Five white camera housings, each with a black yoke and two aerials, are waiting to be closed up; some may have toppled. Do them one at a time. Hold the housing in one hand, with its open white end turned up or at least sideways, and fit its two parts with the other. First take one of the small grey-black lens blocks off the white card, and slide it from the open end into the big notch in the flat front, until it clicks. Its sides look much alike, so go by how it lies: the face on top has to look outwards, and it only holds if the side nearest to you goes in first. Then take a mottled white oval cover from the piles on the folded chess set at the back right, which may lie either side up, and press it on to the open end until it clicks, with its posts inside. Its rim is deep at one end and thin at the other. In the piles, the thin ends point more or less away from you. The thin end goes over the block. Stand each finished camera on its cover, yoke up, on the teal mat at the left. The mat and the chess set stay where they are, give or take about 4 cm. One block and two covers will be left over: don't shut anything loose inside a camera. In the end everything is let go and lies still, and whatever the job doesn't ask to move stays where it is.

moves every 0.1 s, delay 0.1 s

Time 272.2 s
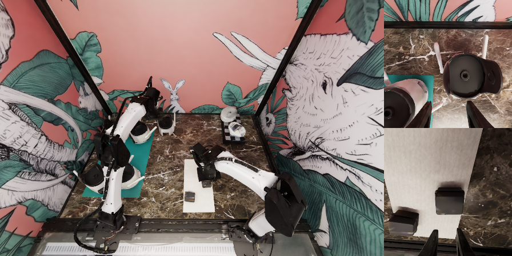C551 R524682310500600496599501513024 L451665402500588548600499502045

L500498500
hold
hold
hold
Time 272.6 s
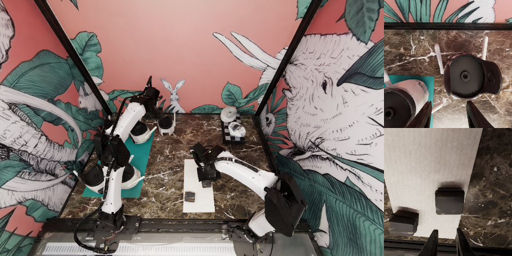C551 R524682310500600496599501513024 L450665402500587549600499502045

R501509501500500499540 L499507501500498500500
R502519503500500499540 L498515503501496501500
R502527502500500499524 L498524509501496501500
R500528503 L498530511500496501500
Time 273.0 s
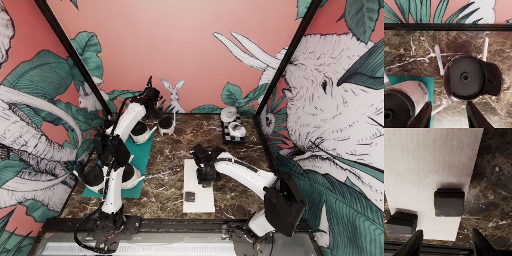C551 R524684309500600496599501513064 L450666403499587549600499503045

R499525505 L499526514501497500500
R498521505 L498528513500497500500
R499517505 L497529510499497500500
R500514504 L497526508498497500500
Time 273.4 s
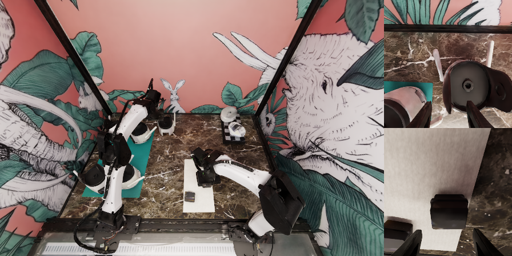C551 R524690309499600496599501513066 L450671406499586551600499504045

R501513503 L498524506
R502512502 L499522505
R502511501 L499518505
R502509501 L499515506
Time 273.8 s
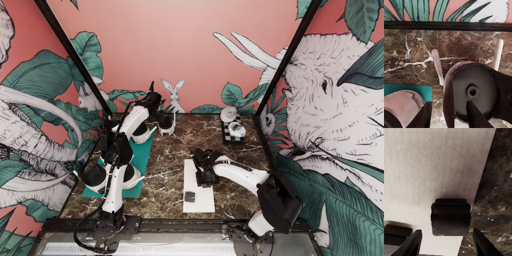C551 R524692310498600497599502513066 L450676408498587549600500504045

R503508501 L499515507
R503508500498500497500 L499515506
R503508500498500497500 L500512504
R503507500 L500508503
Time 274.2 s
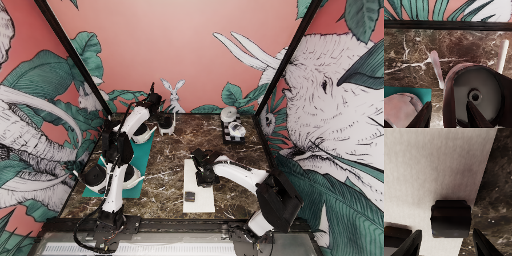C551 R524693310499600497599502513066 L449678409498587549600500505045

R502503501 L500506503
L500506502
L500506502
L500506502
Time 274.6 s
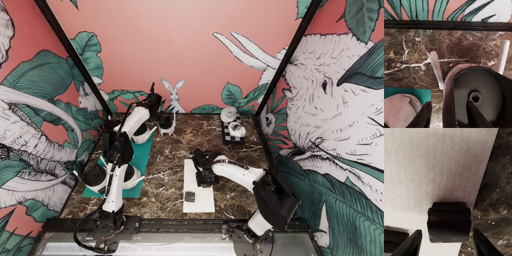C551 R524694310500600496599500513066 L449679409498587550600500505045

L500506501
L500504500
hold
hold
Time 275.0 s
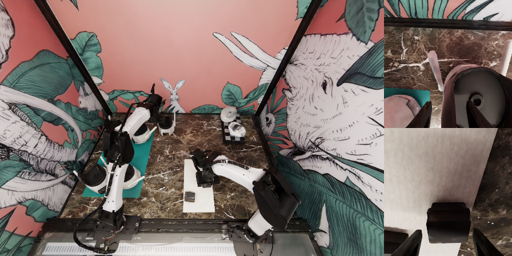C551 R524694310501600496599500513066 L449680410497587549600500506045

hold
hold
hold
R500500500500500500460 L500499499500501500460
R500500500500500500460 L500499499500501500460
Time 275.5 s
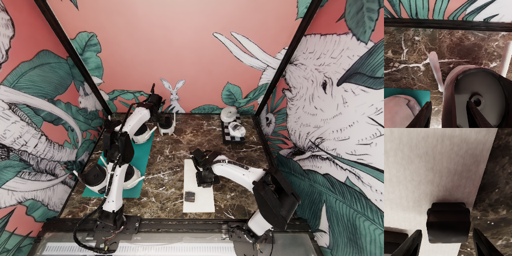C551 R524694310501600496599500513057 L449680410497587549600500507035

R500500500500500500460 L500499499500501500476
R499500500500500501460 L500499499500501500485
R499500500500500501460 L500499499500501500485
R499500500500500501460 L500499499500500500485
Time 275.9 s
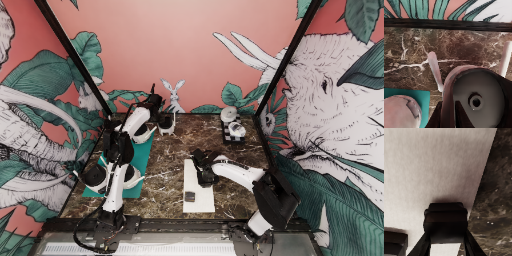C551 R524694310501600496599500513041 L449680410497587549600499507017

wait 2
R499490500 L506485502502500500490
R499481500 L512471505503500499490
R499468500 L521452504506499497490
R499456501 L529437505509498494490
R498449508503501505490 L541439489511494489490
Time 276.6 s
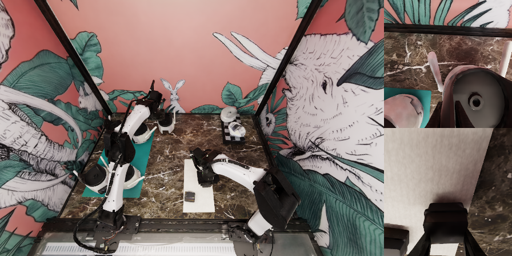C551 R524691310501600495599499513041 L451673411498586551600499507017

R499448513504502508490 L548447476511491484490
R500457518504503510490 L545462467509489482490
R499465520504502511490 L541453471513488479490
R498473517504501510490 L532444486518488480490
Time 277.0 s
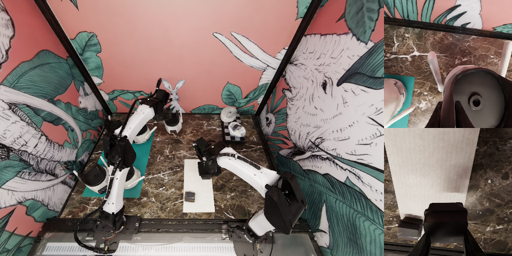C551 R524679317494600500599506510041 L464666402502585552599490512017

R497474521506501512490 L530442490521487477490
R495472527508501515490 L532447488521486475490
R494474522508500513490 L526457492518489479490
R493472528511500514490 L530459493518489477490
